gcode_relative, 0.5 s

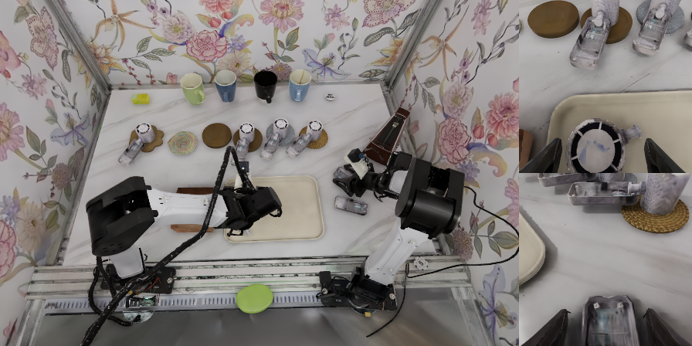R 373 -287 17, 49 69 -54, 80 -60 -3, 69. L 271 28 66, 76 5 -64, 7 -100 0, 69. Camera -137 -41 878, 50 3 -87, 7 -100 0

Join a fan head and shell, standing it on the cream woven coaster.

T1 G91 G1 X0.2 Y-0.4 Z-0.4 A0.0 B0.0 C0.3 S69.8
T2 G91 G1 X0.4 Y-0.1 Z0.4 A-0.1 B-0.1 C0.1 S69.5
